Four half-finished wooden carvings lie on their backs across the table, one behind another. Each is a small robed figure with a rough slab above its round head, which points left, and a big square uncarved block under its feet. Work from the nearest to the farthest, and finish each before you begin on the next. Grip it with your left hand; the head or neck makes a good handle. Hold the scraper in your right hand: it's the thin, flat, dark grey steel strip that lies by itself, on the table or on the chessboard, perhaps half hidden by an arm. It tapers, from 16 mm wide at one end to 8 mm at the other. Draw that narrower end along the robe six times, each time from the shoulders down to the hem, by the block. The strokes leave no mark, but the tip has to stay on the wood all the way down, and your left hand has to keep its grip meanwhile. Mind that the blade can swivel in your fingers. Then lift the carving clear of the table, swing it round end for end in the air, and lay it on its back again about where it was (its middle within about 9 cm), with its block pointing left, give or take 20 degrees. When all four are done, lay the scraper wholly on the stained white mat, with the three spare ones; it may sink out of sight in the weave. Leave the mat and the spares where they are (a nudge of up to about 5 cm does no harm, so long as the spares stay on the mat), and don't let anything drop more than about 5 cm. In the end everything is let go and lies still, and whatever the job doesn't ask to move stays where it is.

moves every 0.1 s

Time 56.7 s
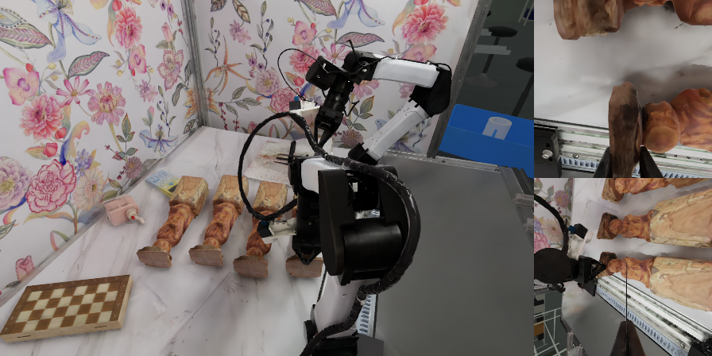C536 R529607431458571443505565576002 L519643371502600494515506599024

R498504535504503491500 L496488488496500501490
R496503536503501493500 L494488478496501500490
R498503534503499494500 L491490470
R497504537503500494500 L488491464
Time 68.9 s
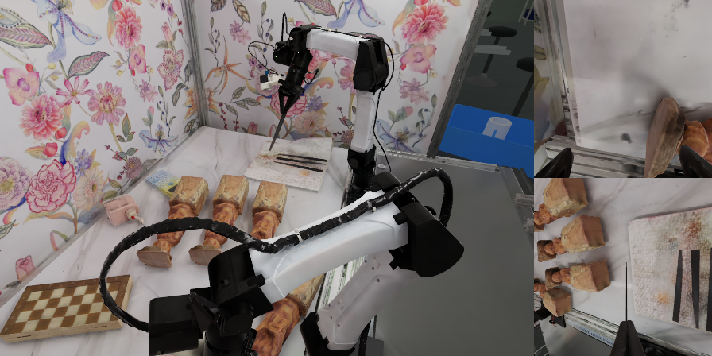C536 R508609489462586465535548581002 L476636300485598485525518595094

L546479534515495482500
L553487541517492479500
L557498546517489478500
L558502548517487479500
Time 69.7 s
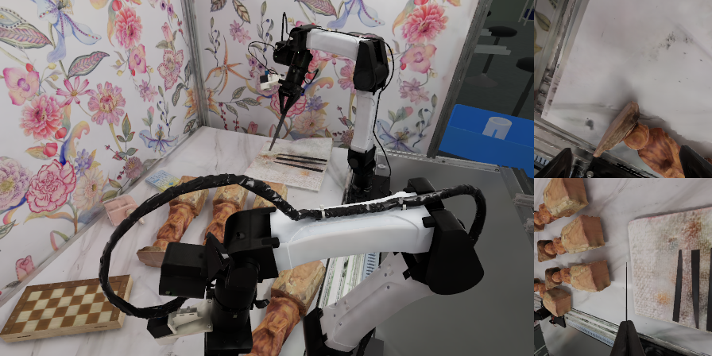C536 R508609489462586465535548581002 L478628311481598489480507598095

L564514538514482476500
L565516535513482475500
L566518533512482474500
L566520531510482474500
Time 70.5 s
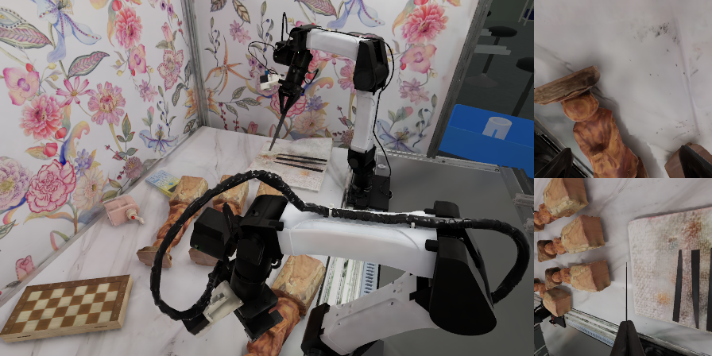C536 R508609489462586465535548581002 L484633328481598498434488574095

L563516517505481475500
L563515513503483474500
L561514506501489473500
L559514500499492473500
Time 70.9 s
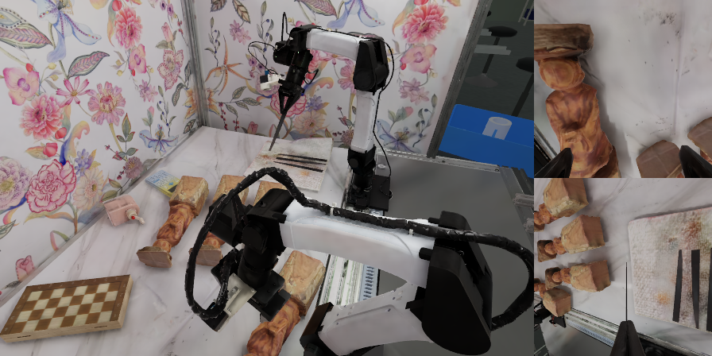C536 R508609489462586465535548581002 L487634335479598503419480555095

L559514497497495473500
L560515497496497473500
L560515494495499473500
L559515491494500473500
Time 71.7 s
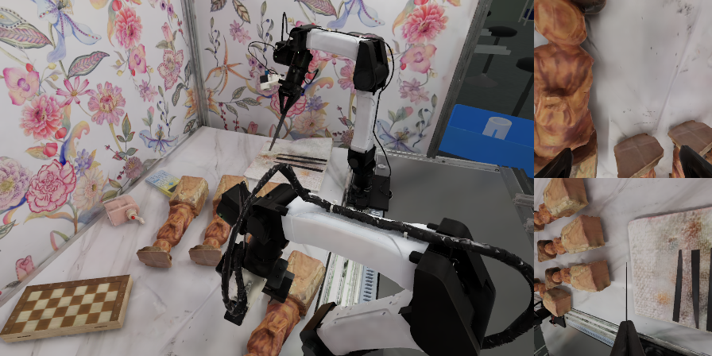C536 R508609489462586465535548581002 L489634342478597508408476530095

L555514480490511473500
L556514479490513473500
L556514479490514473500
L556514479490514473500
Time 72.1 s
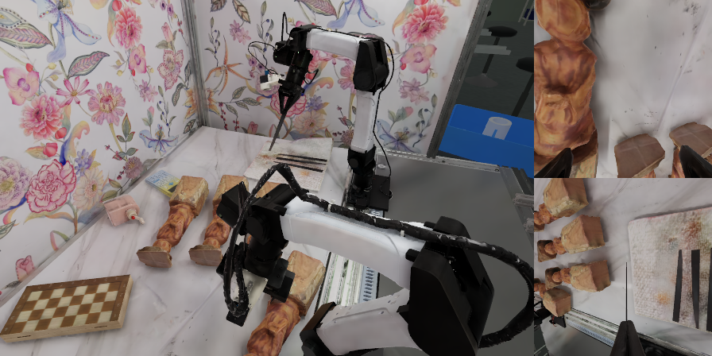C536 R508609489462586465535548581002 L490635342480598508407478530095

L553512479490514474500
L548509478490512477500
L542506478490510480500
L536504479490507483500
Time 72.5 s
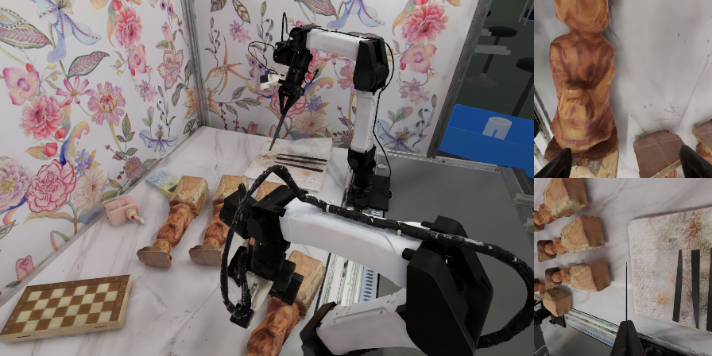C536 R508609489462586465535548581002 L495637342490599508408488538095

L531503479490505486500
L525502481491503489500
L520501482492501491500
L516501484493500493500
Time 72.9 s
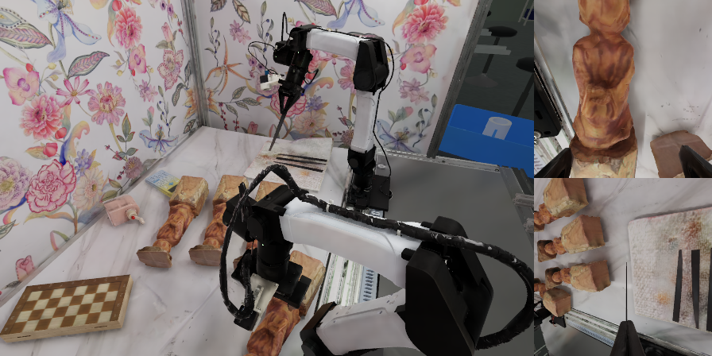C536 R508609489462586465535548581002 L499637340497600505409495542095

L512500487494499494500
L509500490496499496500
L505500494497499498500
L502499497
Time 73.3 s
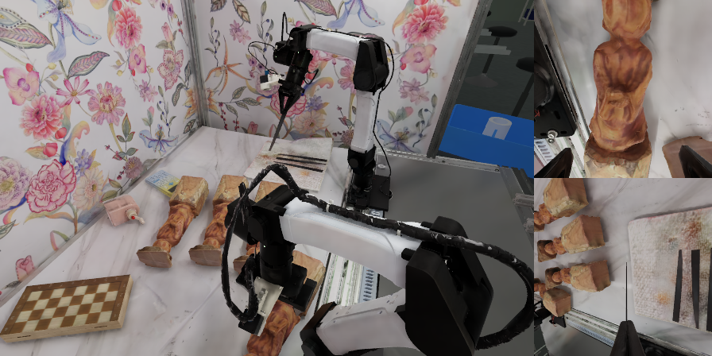C536 R508609489462586465535548581002 L502637338502600501409501542095

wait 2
L498500500
L498500500
L498500500
L498500500
L498500500
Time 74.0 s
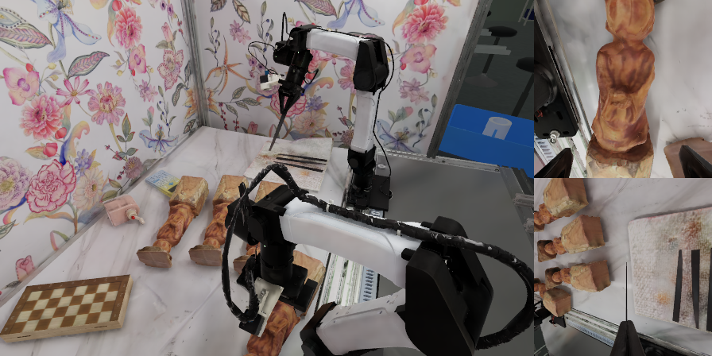C536 R508609489462586465535548581002 L502637337502600500409502542095

L498500501
hold
hold
L499506503501502499500
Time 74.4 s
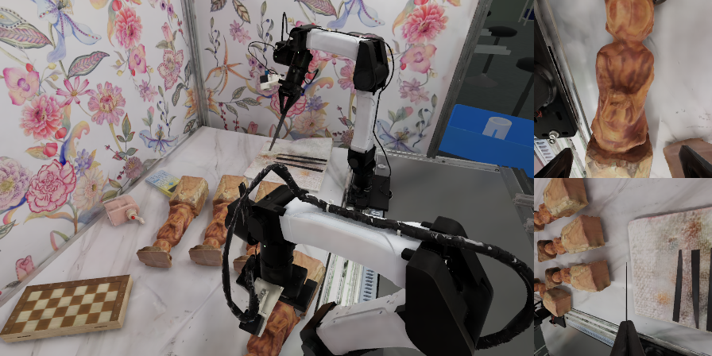C536 R508609489462586465535548581002 L502637337501600500409501542095

L500512504500505497500
L501523504500507496500
L502530505500509495500
L501523506501507497500
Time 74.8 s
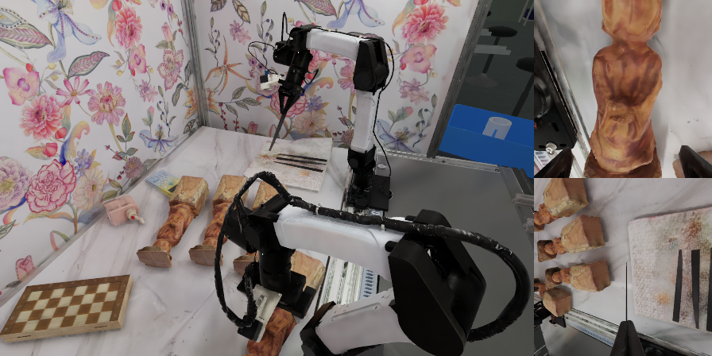C536 R508609489462586465535548581002 L502645337506600496411507546095

L500520507503506498500
L499517507504504500500
L501519506503504499500
L501517505503503499500
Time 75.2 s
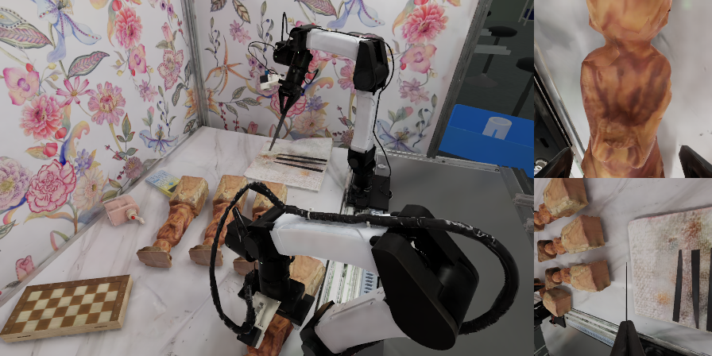C536 R508609489462586465535548581002 L502650337506600497412507547095

L501511506503503499500
L501509506503503499500
L501508505503503499500
L503510504502503499500
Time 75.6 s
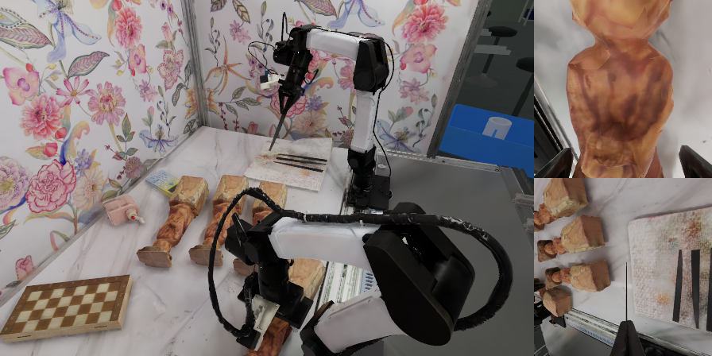C536 R508609489462586465535548581002 L501653338505600498412506547095

L504511503502503498500
L503511503502502498500
L503508503502502498500
L502505504502502499500
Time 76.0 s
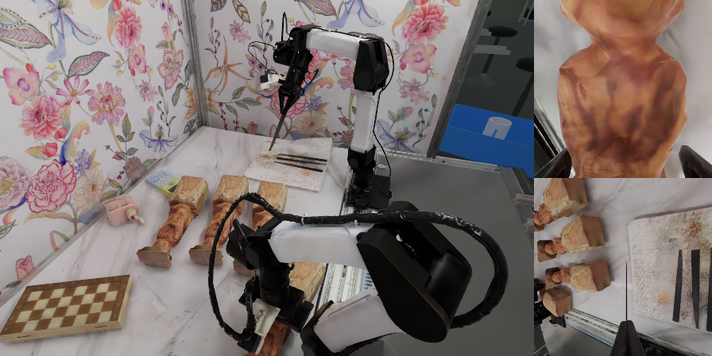C536 R508609489462586465535548581002 L502656338505600498412506548095

L502502504502502499500
L503502503502502498500
L504502502501502498500
L504502502501502498500
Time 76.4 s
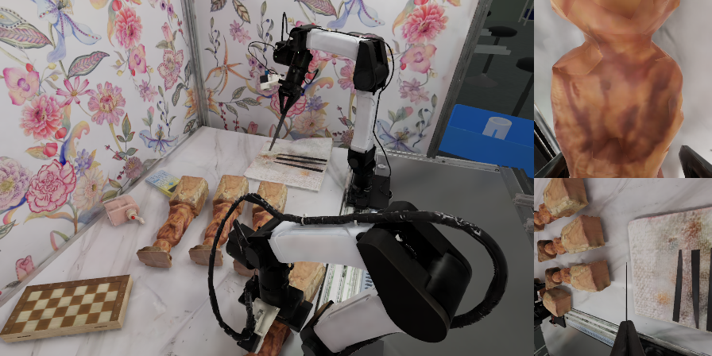C536 R508609489462586465535548581002 L502656338505600498412505548095

L504501501501502498500
L503501501
hold
hold
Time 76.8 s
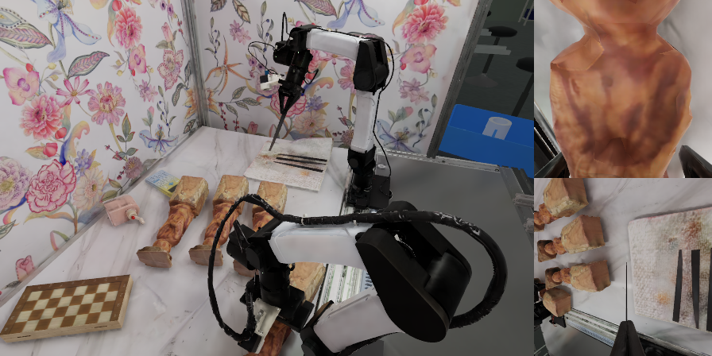C536 R508609489462586465535548581002 L502656338506600499413506549095

hold
hold
hold
L499500500500500500460
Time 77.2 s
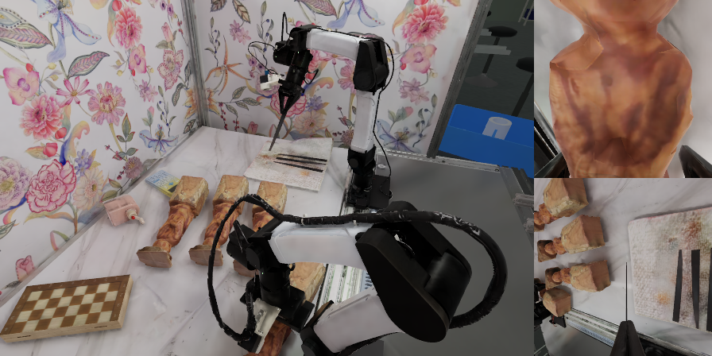C536 R508609489462586465535548581002 L503656338507600499413507550086

L499500500500500500460
L498499501500500501460
L497500502501499501460
L497500502501499501460
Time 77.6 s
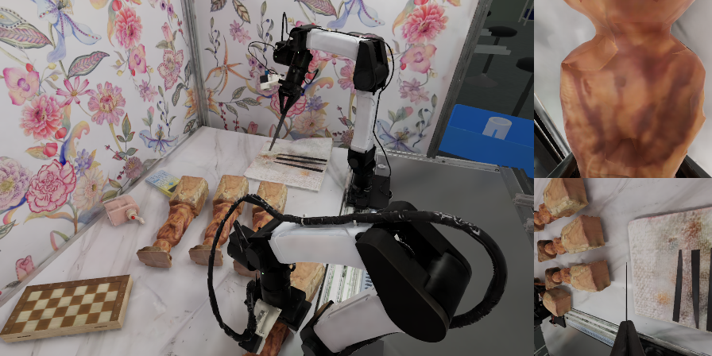C536 R508609489462586465535548581002 L503656338508600498414508550078

L497493502
L497486502
L497470502
L497455502
L498438502
L500430502
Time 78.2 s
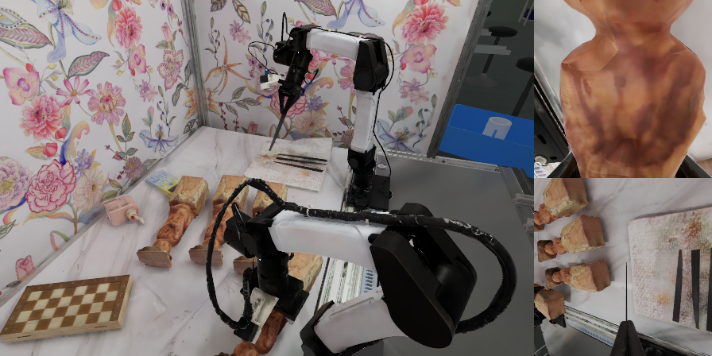C536 R508609489462586465535548581002 L501646339505600499413505550078

L505436498
L509444494498500497490
L511463492498500497490
L511476492498500497490
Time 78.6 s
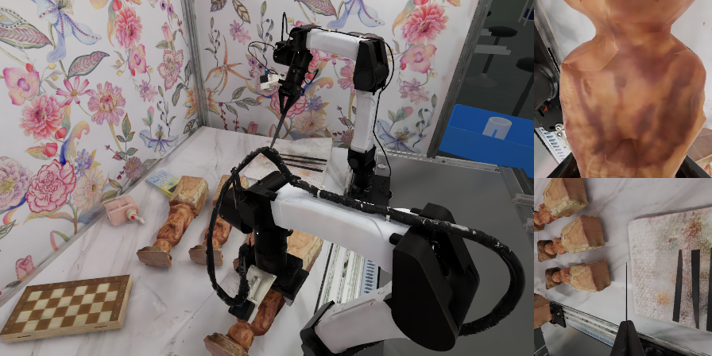C536 R508609489462586465535548581002 L500633339505600499413505550078

L509485494
L506487497
L504487499
L503487500
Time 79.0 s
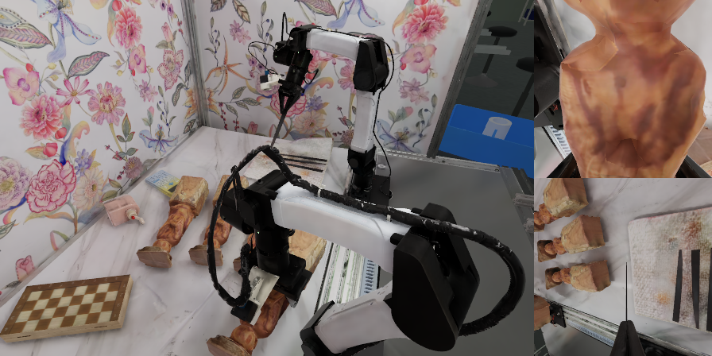C536 R508609489462586465535548581002 L502632338507600497414508550078

L502488500
L502492500
L502496500
hold
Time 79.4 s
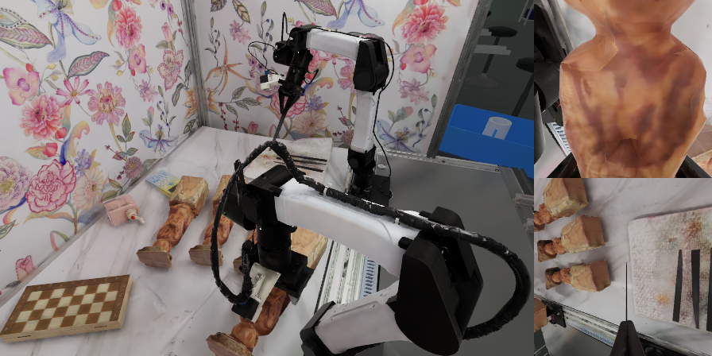C536 R508609489462586465535548581002 L502629338506600498414507550078

hold
L499500502
L498500502
L498500502
L498500502
L499500502
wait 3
L496500506501504500490
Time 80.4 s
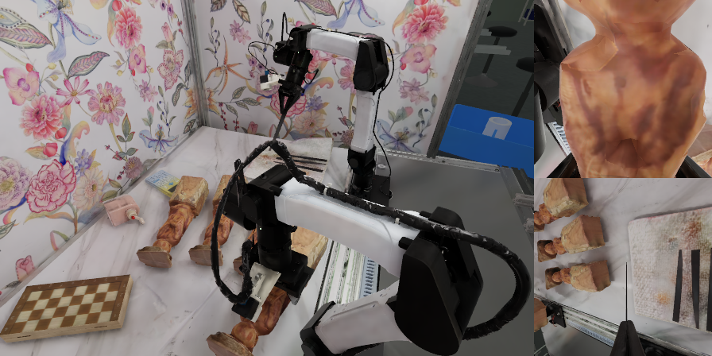C536 R508609489462586465535548581002 L502629338506600498414506550078

L494500511501509500490
L490500518501516500490
L488500524502522500490
L487499527502527500490
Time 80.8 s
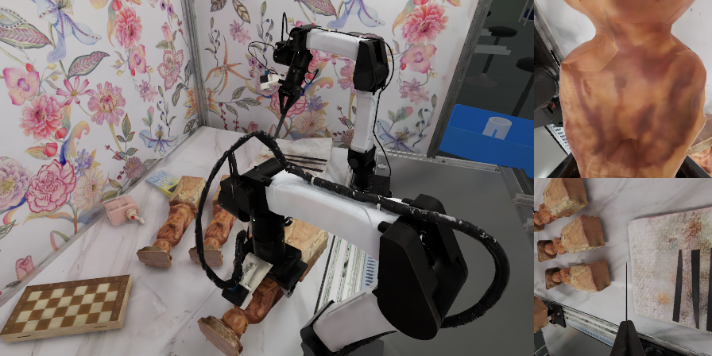C536 R508609489462586465535548581002 L499629343507600497421507561078

L487499527503529501490
L489499527503530501490
L490500526502530501490
L492500525501531501490
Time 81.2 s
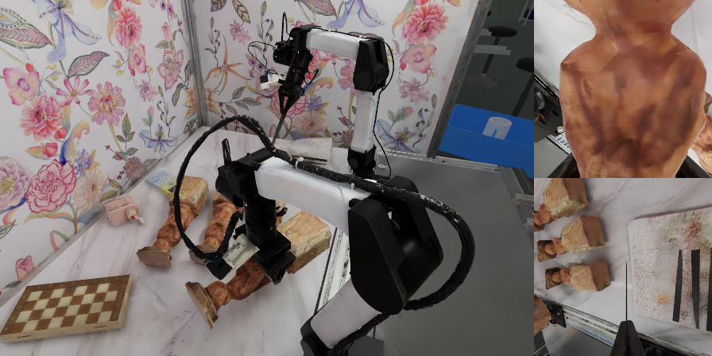C536 R508609489462586465535548581002 L495628352505600498441505581078

L492500525501531501490
L493500524502531501490
L494499523501531501490
L496500522501531501490
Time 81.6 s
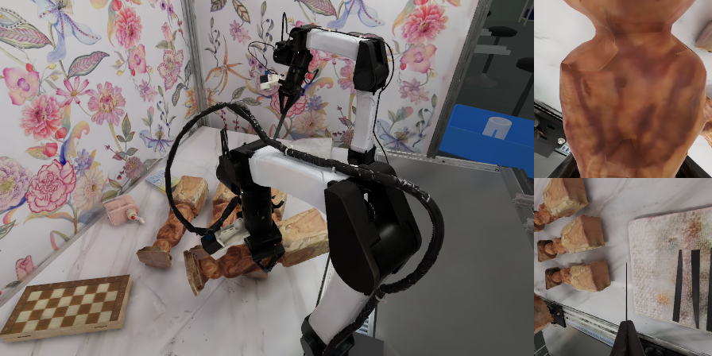C536 R508609489462586465535548581002 L492628361504600498467504594078

L497500522501531501490
L498500521501531501490
L499500521500531501490
L500500521500532501490
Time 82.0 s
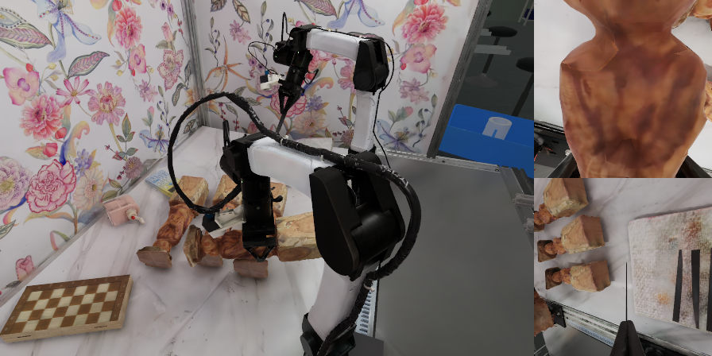C536 R508609489462586465535548581002 L492628370504600498499502600078

L501501520500532501490
L502501519500531501490
L503501518500531501490
L505500518500531502490
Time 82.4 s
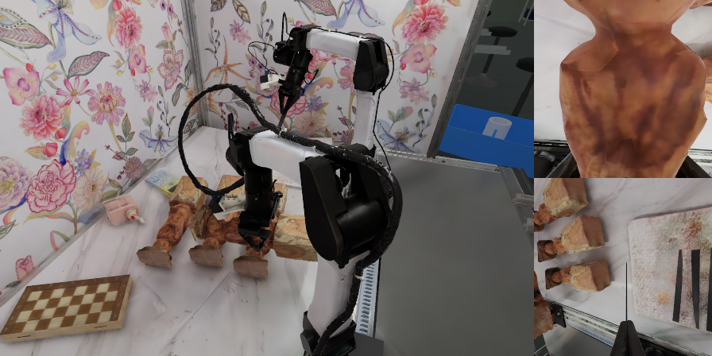C536 R508609489462586465535548581002 L492629376503600497525502597078

L506500518500531502490
L507499517500531502490
L506499516500531502490
L507499516499531502490
